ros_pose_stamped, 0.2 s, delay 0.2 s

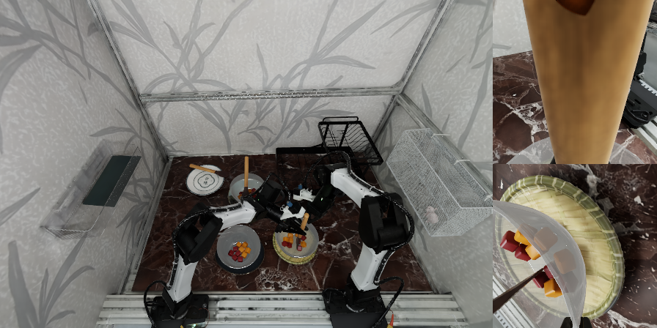R 267 -196 97, -29 37 -88, 57 -67 -47, 5. L 200 -149 154, -51 -83 -22, -86 51 6, 17. Camera -132 36 904, 67 1 -75, -3 -100 -4
right_pose: {position: {x: 0.2672, y: -0.1963, z: 0.0966}, orientation: {x: -0.911, y: -0.332, z: 0.074, w: 0.232}}
right_gripper: {position: 0.0055}
left_pose: {position: {x: 0.1999, y: -0.1495, z: 0.1545}, orientation: {x: 0.401, y: -0.670, z: 0.286, w: 0.555}}
left_gripper: {position: 0.0166}

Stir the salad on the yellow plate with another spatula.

right_pose: {position: {x: 0.2673, y: -0.1964, z: 0.0965}, orientation: {x: -0.911, y: -0.332, z: 0.074, w: 0.232}}
right_gripper: {position: 0.0016}
left_pose: {position: {x: 0.2218, y: -0.1301, z: 0.1463}, orientation: {x: 0.364, y: -0.693, z: 0.340, w: 0.521}}
left_gripper: {position: 0.0000}
